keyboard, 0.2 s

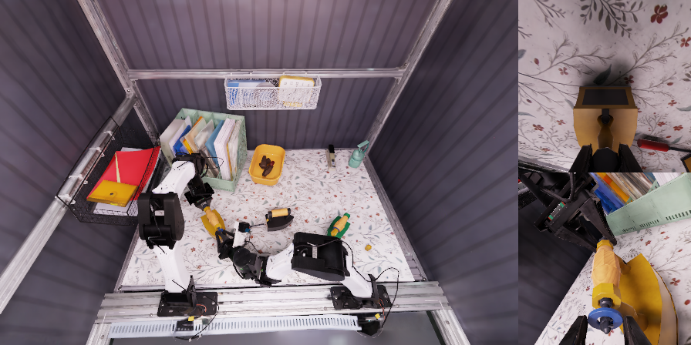R -147 782 331, -63 11 77, 63 66 42, 26. L -230 780 451, 9 99 -14, 82 0 57, 21. Camera 883, 0 78 63, 100 0 0

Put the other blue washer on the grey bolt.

R> f1 w1 k7 j9 x5 L> x11
